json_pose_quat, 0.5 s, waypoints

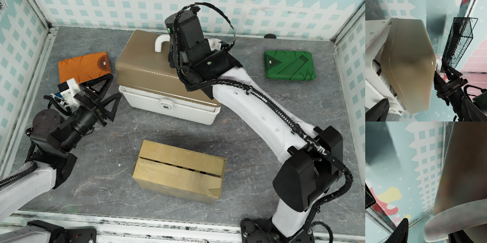R 492 -46 268, 85 16 -51, -53 14 -84, 43. L 369 131 222, 79 -61 -2, 3 1 100, 90. Camera 19 -34 807, 39 -2 -92, -4 -100 1
{"right": {"position": [0.492, -0.046, 0.268], "rotation": [0.417, -0.597, 0.631, -0.267], "gripper": 0.043}, "left": {"position": [0.369, 0.131, 0.222], "rotation": [0.631, 0.636, 0.324, 0.303], "gripper": 0.090}}

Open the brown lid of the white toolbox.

{"right": {"position": [0.495, -0.048, 0.278], "rotation": [0.428, -0.586, 0.631, -0.272], "gripper": 0.044}, "left": {"gripper": 0.091}}
